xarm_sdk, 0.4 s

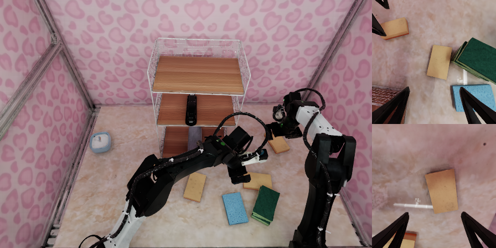R 473 -356 79, 20 0 -98, 8 -100 1, 93. L 297 -167 109, 8 -56 -83, -100 -6 -6, 94. Camera -111 55 885, 64 0 -77, 0 -100 -1
right.set_servo_cartesian([472.7, -355.9, 78.7, 179.2, -11.3, 5.0])
right.set_gripper_position(839)
left.set_servo_cartesian([297.5, -166.9, 108.9, -175.9, -34.1, -88.6])
left.set_gripper_position(842)

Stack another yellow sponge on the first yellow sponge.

right.set_servo_cartesian([498.3, -361.0, 68.4, 179.9, -11.0, 8.7])
right.set_gripper_position(849)
left.set_servo_cartesian([280.1, -168.9, 70.6, -181.0, -24.6, -96.2])
left.set_gripper_position(846)
